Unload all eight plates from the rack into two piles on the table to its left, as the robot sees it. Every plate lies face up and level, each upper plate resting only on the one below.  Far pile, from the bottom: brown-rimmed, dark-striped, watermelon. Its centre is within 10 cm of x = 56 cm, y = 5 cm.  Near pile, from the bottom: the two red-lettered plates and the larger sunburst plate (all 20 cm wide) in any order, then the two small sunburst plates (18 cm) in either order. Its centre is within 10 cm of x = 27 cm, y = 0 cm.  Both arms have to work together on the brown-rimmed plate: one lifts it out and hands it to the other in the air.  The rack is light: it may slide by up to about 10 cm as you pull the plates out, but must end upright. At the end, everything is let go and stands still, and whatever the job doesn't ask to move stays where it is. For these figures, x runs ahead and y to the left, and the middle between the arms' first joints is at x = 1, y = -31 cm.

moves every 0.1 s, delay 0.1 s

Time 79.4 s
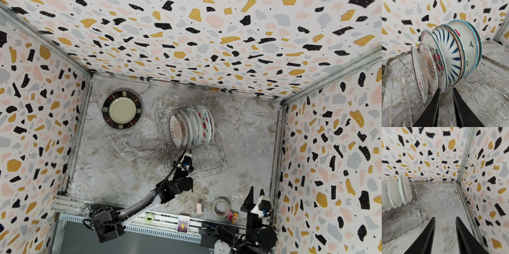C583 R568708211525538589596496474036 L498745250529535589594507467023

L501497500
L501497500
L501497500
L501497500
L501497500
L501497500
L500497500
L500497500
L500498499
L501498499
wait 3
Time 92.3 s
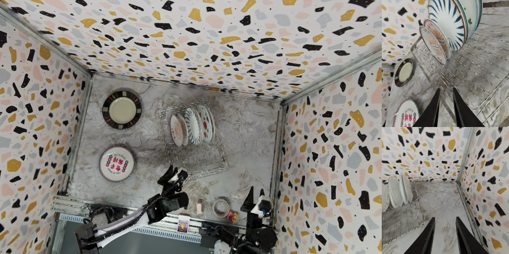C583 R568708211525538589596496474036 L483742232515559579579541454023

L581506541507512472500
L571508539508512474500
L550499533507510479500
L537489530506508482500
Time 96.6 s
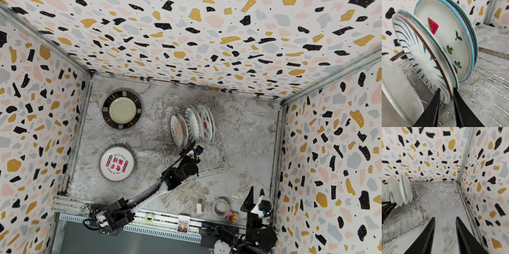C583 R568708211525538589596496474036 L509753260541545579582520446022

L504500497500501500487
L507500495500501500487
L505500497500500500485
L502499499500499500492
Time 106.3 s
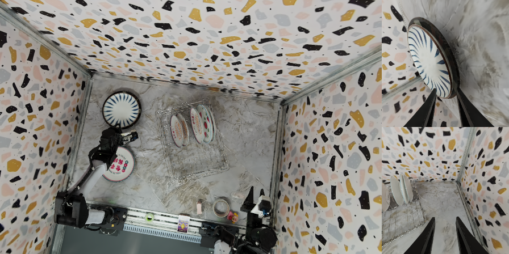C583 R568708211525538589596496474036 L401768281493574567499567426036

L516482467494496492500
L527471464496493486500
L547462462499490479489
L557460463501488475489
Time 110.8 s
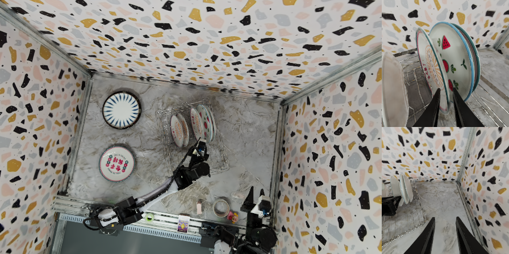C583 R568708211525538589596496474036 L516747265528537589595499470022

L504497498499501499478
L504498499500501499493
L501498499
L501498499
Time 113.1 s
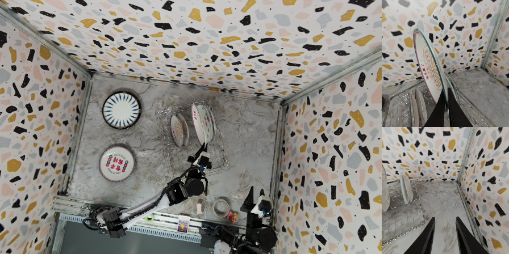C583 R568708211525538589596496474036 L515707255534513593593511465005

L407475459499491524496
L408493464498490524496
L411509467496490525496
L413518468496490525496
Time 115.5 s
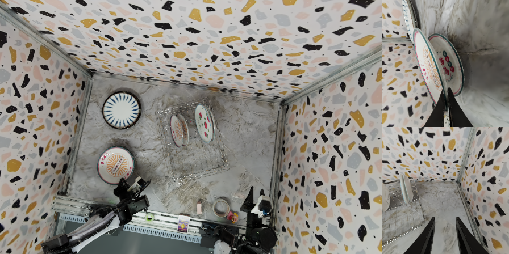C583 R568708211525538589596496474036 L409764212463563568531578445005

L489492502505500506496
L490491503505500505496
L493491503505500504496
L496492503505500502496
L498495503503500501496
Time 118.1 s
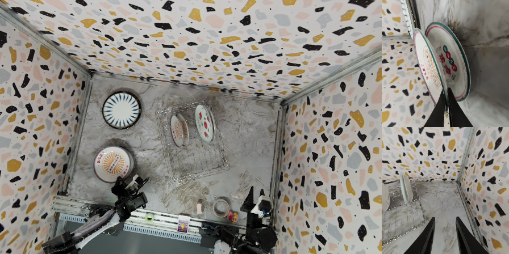C583 R568708211525538589596496474036 L404768214459559570527581448005

L510514502498501496496
L508513498496501496496
L507514495494500496496
L506511495494500496514
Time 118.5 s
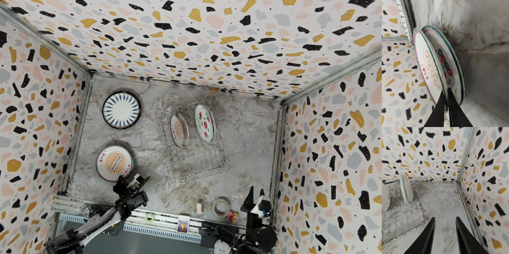C583 R568708211525538589596496474036 L405771215460560569528580447005

L505509496495500497507
L505508496496500497500
L505508496496500497500
L505508496496500497500
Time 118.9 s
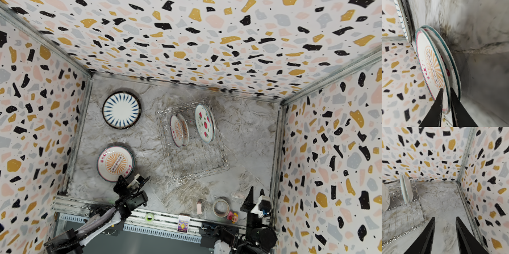C583 R568708211525538589596496474036 L405772214460561569528579446013

L504508496496500497500
L505508496496500497500
L506503492496500498500
L507498488497500498500
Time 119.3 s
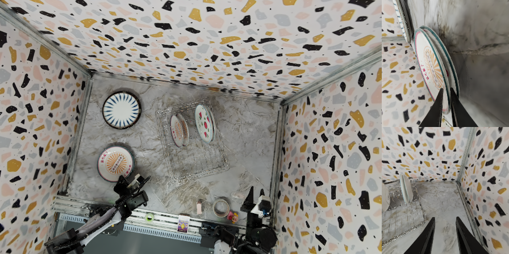C583 R568708211525538589596496474036 L405773214461562568529579445012

L510490481497499499522
L512484475497498499522
L511483476496497497513
L506485479496496496500
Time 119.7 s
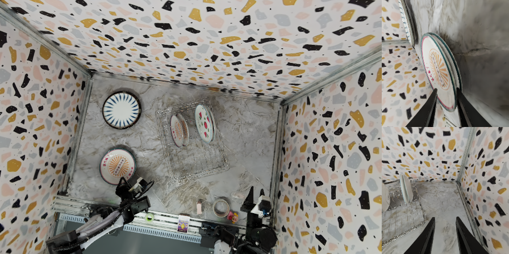C583 R568708211525538589596496474036 L412768209465562570528578445033

L516474487497496491500
L532461492499498485500
L555455501501500477489
L566456507501500474489
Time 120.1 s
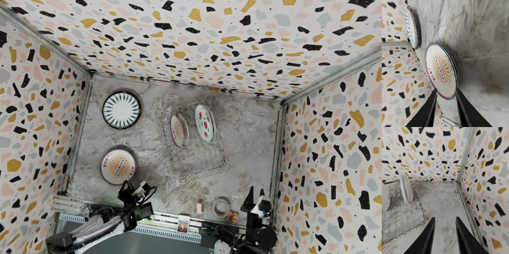C583 R568708211525538589596496474036 L420760208472565570537575446032

L571463514501501474492
L577469519501502474500
L582475523502503474500
L586477527503504473500
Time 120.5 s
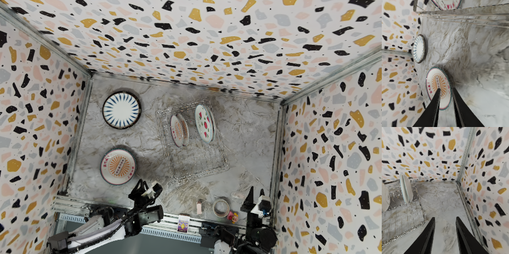C583 R568708211525538589596496474036 L446746214493566574558564449022

L589478530504504471500
L592477532505504470500
L594478535505505469500
L596479536506505468500
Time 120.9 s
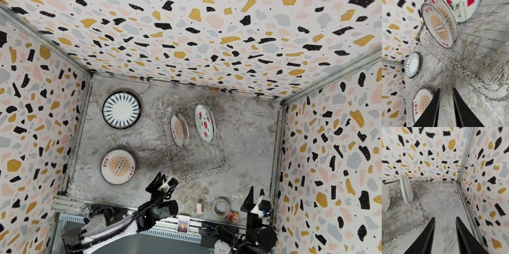C583 R568708211525538589596496474036 L472741224510562578571550451022

L596482538506505467500
L597483539506506466500
L596489541507506465500
L594492543508507464500
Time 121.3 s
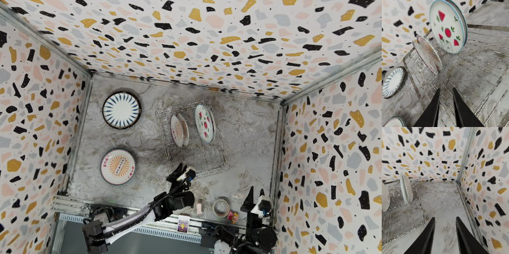C583 R568708211525538589596496474036 L495741234525553581581534452022

L583499543508507466500
L572502543508507468500
L549496538507506474500
L533489533506506480500
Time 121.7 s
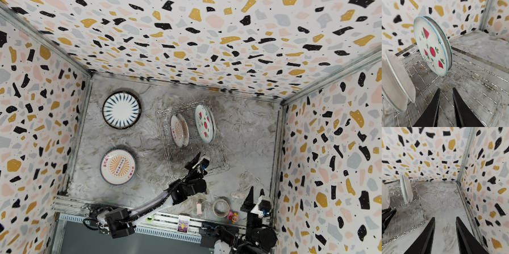C583 R568708211525538589596496474036 L519750249539540583587514452022

L520481523505506485500
L517478517504506488500
L515482509503506491500
L514488504502505494500
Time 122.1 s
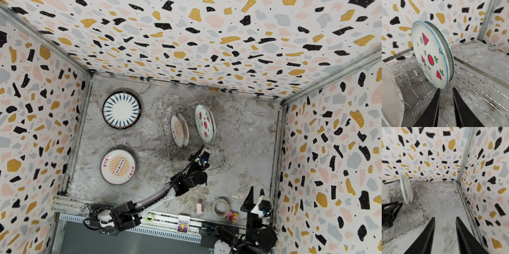C583 R568708211525538589596496474036 L520748255543534584587508452022

L512492502502505495500
L512493502502505496500
L511494502502504496500
L511494502502504496500
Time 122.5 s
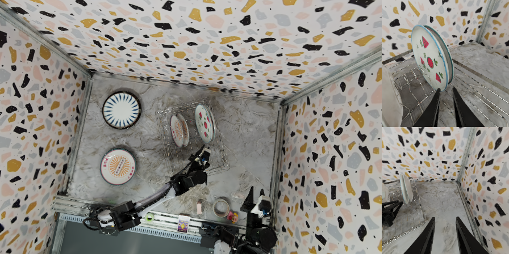C583 R568708211525538589596496474036 L521747255544533583587507451022

L509495502501503497500
L506495501501503498500
L503495501
L500497501
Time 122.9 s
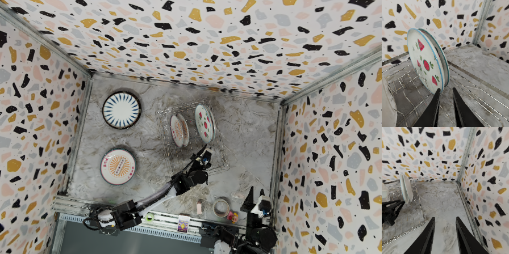C583 R568708211525538589596496474036 L524746256548531582585505448022

hold
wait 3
L499501506500498500500
L498503513500497501500
L501504518
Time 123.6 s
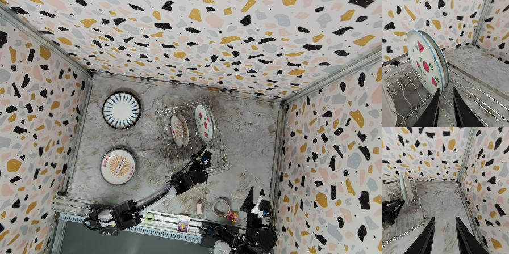C583 R568708211525538589596496474036 L524745257548530582585504448022

L503509519
L498513516498499503500
L494514512498500504500
L498513508498500504500
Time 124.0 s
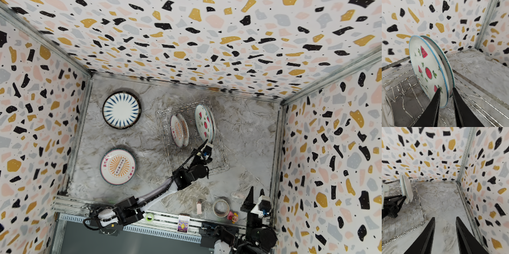C583 R568708211525538589596496474036 L524745263547529584587504450022

L504513506498500503500
L504512504498500503500
L501512502498500503500
L499511500498500503500
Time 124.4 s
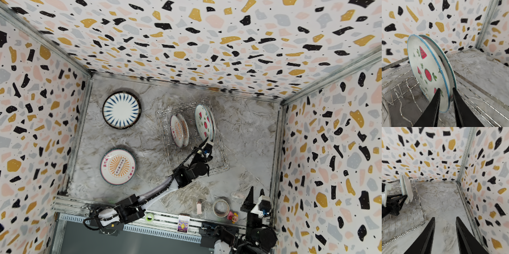C583 R568708211525538589596496474036 L525745264547529583586504450022

L499509500499500503500
L499509500499500503500
L499509500499500503500
L499509500
L499508500
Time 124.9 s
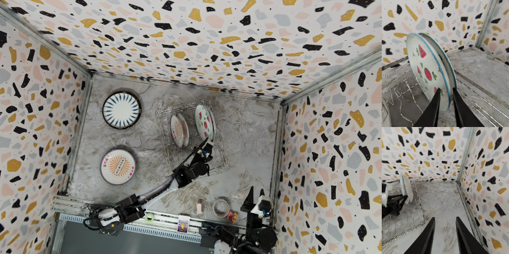C583 R568708211525538589596496474036 L525746264547530583586505450022

L499504500
hold
hold
hold
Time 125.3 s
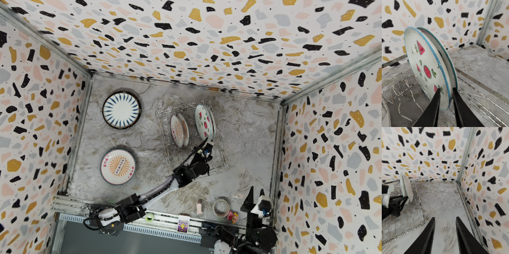C583 R568708211525538589596496474036 L525748264546531583586506450022

hold
L503499498500500499488
L507499496500500499488
L506499497500499500484
L503499499500498500490
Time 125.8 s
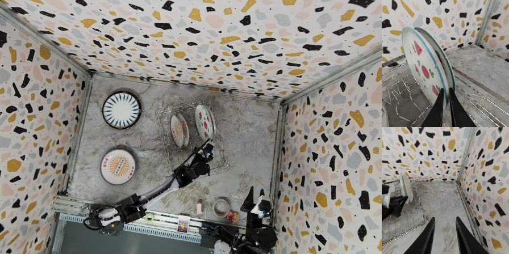C583 R568708211525538589596496474036 L526748264547532582586506449010

L502499499500499499492
L502499499500499499492
L502499498500499499492
L500497498501499497492
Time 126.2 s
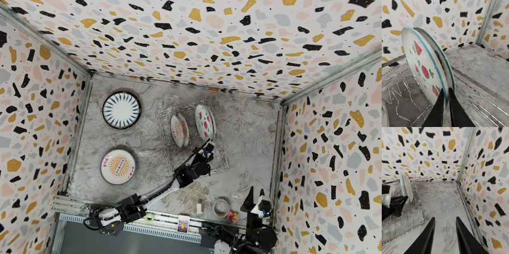C583 R568708211525538589596496474036 L526748264546532583586506449009

L499495498502499495492
L495489497504500489492
L491483496506500484492
L488470496507500480492
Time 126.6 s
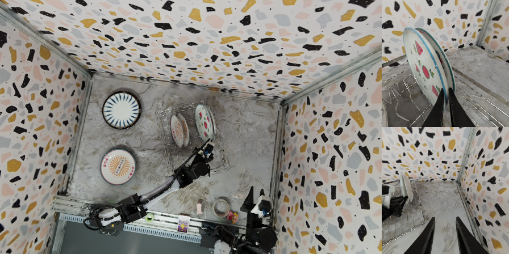C583 R568708211525538589596496474036 L526748264547528584587504450009

L488457497507500477493
L491439498509501476493
L493420498510501475493
L499399499515501477493
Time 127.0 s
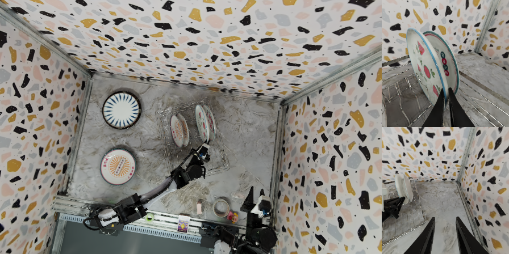C583 R568708211525538589596496474036 L523747263549520585587498451008

L503379500519501478493
L510357499526502484493
L515334498532503490493
L502328496534505497493
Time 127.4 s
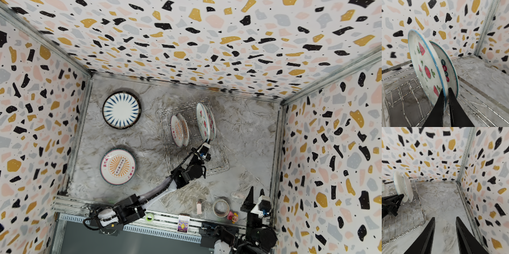C583 R568708211525538589596496474036 L525739265548516586587501451008

L486338491532506505493
L455371490526506515493
L430390496522505519493
L410412503519504520493
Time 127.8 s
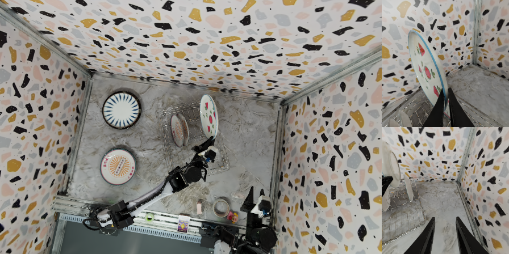C583 R568708211525538589596496474036 L522712264555510583578528444008

L402428508517503520493
L404445508515504520493
L412457504514506520493
L419466501513507520493
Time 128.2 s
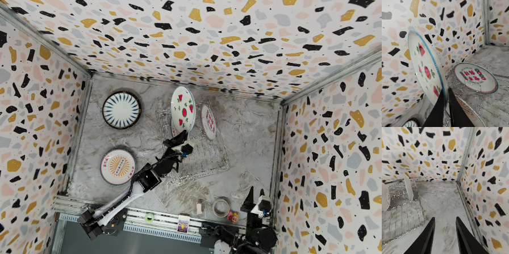C583 R568708211525538589596496474036 L492709271550523583568548445008

L423469500513508519493
L425471502513508518493
L426471504514508518493
L427472507515508518493
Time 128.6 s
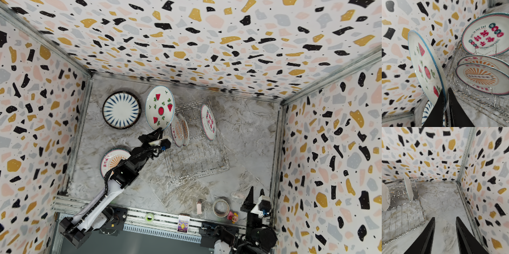C583 R568708211525538589596496474036 L464719275544543579550561438008

L430474508515509518493
L433479509514510519493
L435482510514510520493
L438487511513510520493
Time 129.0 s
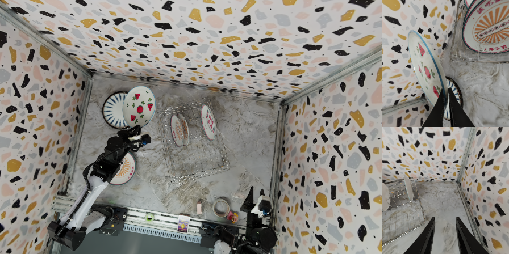C583 R568708211525538589596496474036 L437729279534558574532567433008

L440491512512510521493
L443498515510510521493
L445507518508511522493
L454517520505510522493
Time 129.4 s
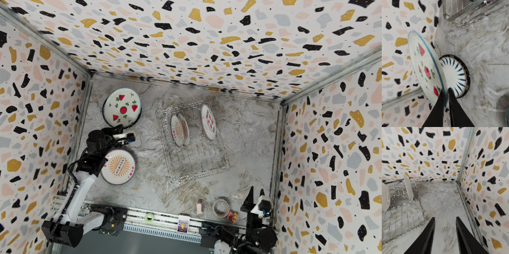C583 R568708211525538589596496474036 L413739280522569569513568427008

L461522519503510521493
L475510518505509517493
L484496519509508513493
L495477521514506507494
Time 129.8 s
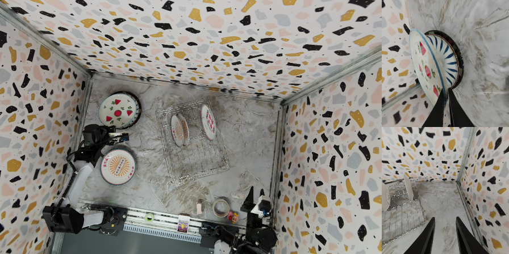C583 R568708211525538589596496474036 L399756280511582557495557418008

L499466522516504503494
L500462522517502501494
L501462522517501500494
L501462522517501499494
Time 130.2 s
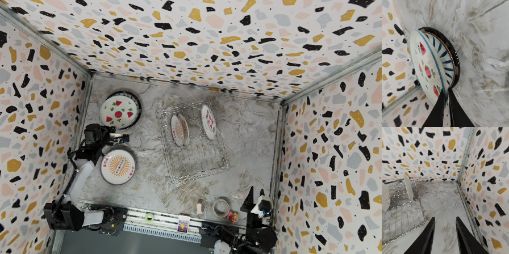C583 R568708211525538589596496474036 L397759280509583555489556418008

L502462522517501498494
L502463522516501498494
L502465520515501498494
L502467517513501498494
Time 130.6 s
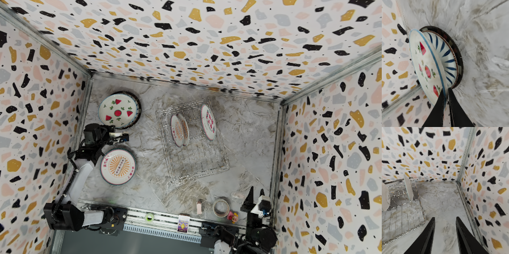C583 R568708211525538589596496474036 L397757282509581558488559420008

L503471514511501498494
L503479511509501498494
L503490506505500499494
L501500502
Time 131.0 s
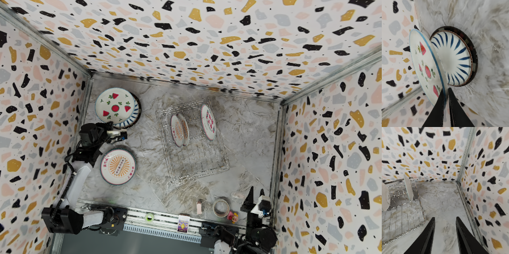C583 R568708211525538589596496474036 L398749286510574567488567427008

L500506498
L501507497
L500507497
L500507497
L500507497
L500507497
L500512498
L501517498499499499494
L501528497500498498494
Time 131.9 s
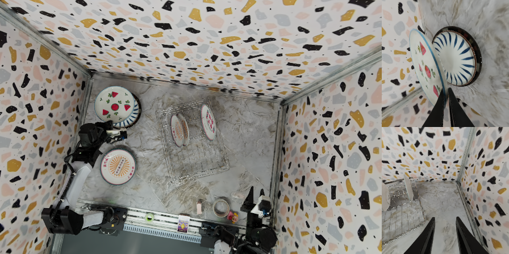C583 R568708211525538589596496474036 L398748287511573568489569428008

L502539498502497497494
L502544499503497496494
L503544503505497496494
L503537506506497497494
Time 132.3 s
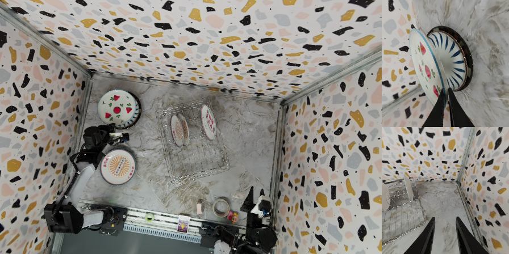C583 R568708211525538589596496474036 L398758284511572568492569428008

L503528507506498497494
L503516508506499498494
L503510508506499499494
L502517499500499499494
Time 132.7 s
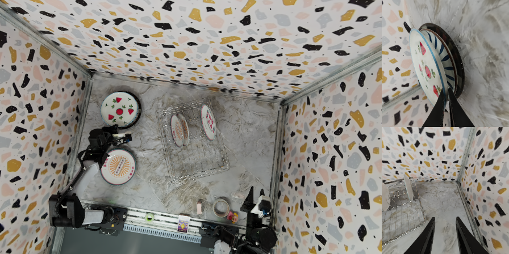C583 R568708211525538589596496474036 L398766285511570571495572430008

L502529488493499500494
R495502506 L501531486491500500514
R490505512498500499500 L501529487492500500507
R477511527495500499492 L501521484493500500509
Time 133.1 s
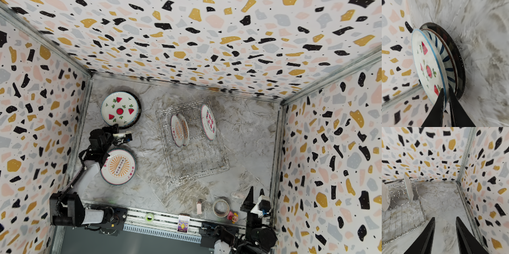C583 R566708212524538589597495476036 L398767285511569572495572431018

R470516539493501498492 L500518478492500500500
R463517550492504497488 L499511469491500500521
R464515556492508496493 L497503461491500501519
R465508559495510495500 L496500462491500501510
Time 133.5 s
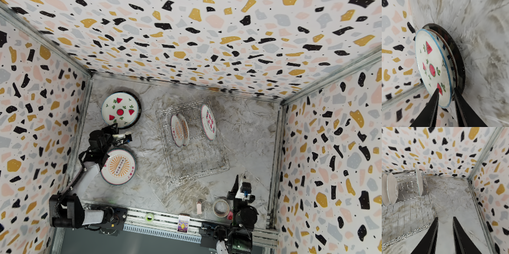C583 R549719227516551584599490487022 L398763283511566574495575434036

R466502559498511495500 L496508462489500501500
R468504561498511496500 L490513454487499501500
R467510563497510496500 L485513444485498501500
R473517559496508497500 L475497439489498501500
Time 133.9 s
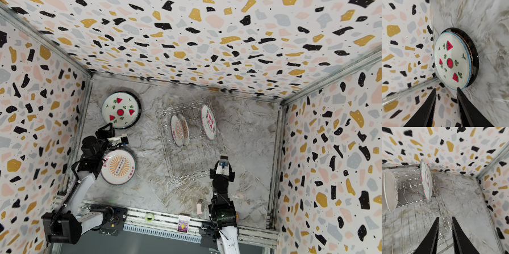C583 R536723244521557579598484486022 L397749280511558581496581442036

R478521554496507497500 L470482441493497501500
R489517539497506498500 L466481441494498501500
R495512528498505498500 L466488442492499501500
R499505514499504498500 L466496443490500500500
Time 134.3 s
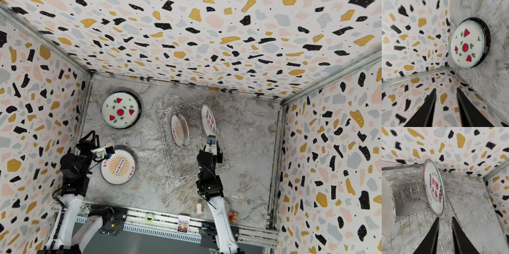C583 R528732261525562575597480484022 L386724268506543590499590457036

R501500506500503499500 L467499445489500499500
R501499502 L471497450490501498500
L475491456492502497500
L485500467492504496500
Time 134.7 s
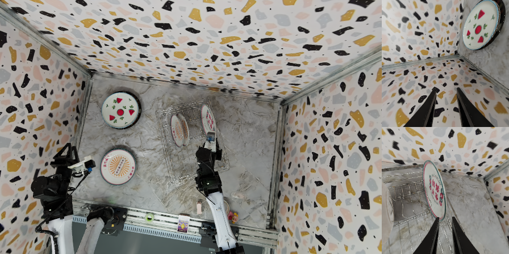C583 R527732263526561574596479483022 L371706254499531595498595469036

L493512476490505495500
L502532487485506493500
L504541494483505492500
R501503500 L505544497483503492500
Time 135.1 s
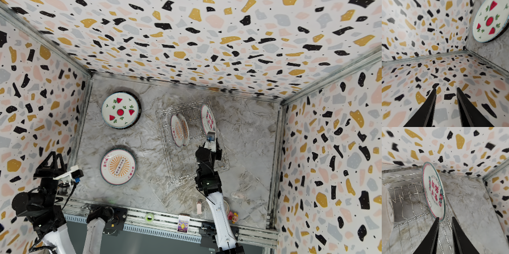C583 R528732263528561574596479481022 L366695247499524597494597476036

R501503500 L503544498483502492500
L502543498484501493500
L501543498484501493500
L501540497485500493500
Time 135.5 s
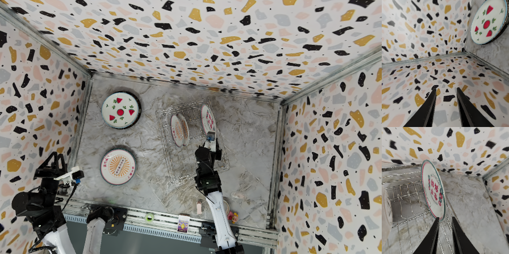C583 R528733263528562574596479481022 L367696247501525597495597475036

L501535497487500494500
L502529496489500495500
L501521496492500496500
L501512497495500497500
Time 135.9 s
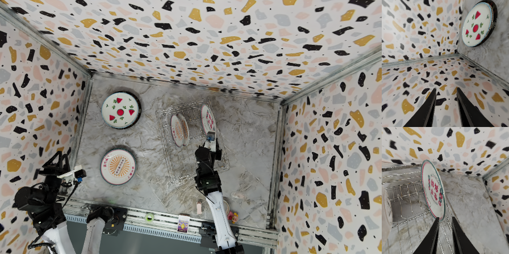C583 R528733263528562574596479481022 L367704247503536593499593464036

L500506498
L501502500
hold
hold
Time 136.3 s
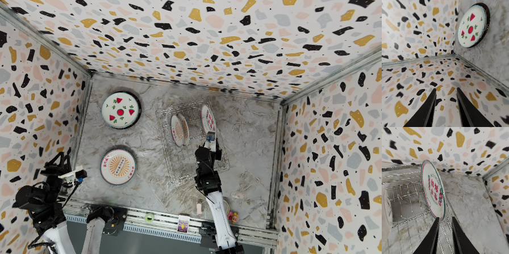C583 R528733263528562574596479481022 L367706246503538592500592462036

hold
L501498500
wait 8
R501503504500501501500
R503507508
R505514515500502503500
R507520520499503504500
R509518520500502504500
